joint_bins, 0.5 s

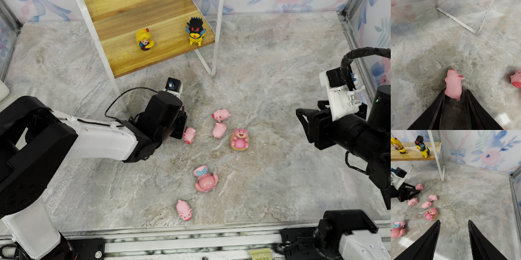R joints -1 37 37 -35 -16 -11, 248 -262 193, 78 26 -57, 32 -95 0, 49. L joints -43 109 47 19 -18 -13, 359 35 16, 71 -27 -66, -37 -93 -2, 42. Camera -41 -4 701, 45 -2 -89, -5 -100 0

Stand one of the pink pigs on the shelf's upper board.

128 128 128 128 128 128 136 128 131 128 130 127 128 87
